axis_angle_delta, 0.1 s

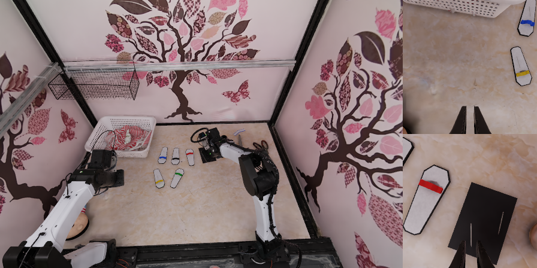R 463 -103 45, 43 26 -86, 53 -85 0, 15. L 276 301 151, 45 3 -89, 8 -100 0, 12. Camera -128 -49 894, 66 -3 -75, -4 -100 0

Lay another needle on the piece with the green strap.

right position: 0.2 0.2 -2.2; rotation: -0.41 0.91 0.12 1.0; gripper: 1.6
left position: 0.0 0.0 0.0; rotation: -0.51 -0.73 0.45 0.1; gripper: 1.2
